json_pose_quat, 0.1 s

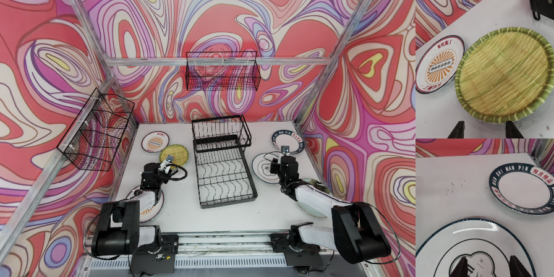R 356 -298 115, 86 -17 -48, -16 -99 6, 36. L 350 298 83, 87 -5 -49, -30 -84 -45, 35. Camera -117 67 877, 63 0 -77, -1 -100 -1
{"right": {"position": [0.356, -0.298, 0.115], "rotation": [0.066, 0.858, -0.056, 0.507], "gripper": 0.036}, "left": {"position": [0.350, 0.298, 0.083], "rotation": [0.122, -0.825, 0.252, -0.491], "gripper": 0.035}}

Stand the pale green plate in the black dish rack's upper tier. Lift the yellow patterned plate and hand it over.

{"right": {"position": [0.306, -0.313, 0.092], "rotation": [0.154, 0.888, -0.086, 0.425], "gripper": 0.035}, "left": {"position": [0.345, 0.290, 0.072], "rotation": [0.222, -0.740, 0.450, -0.449]}}
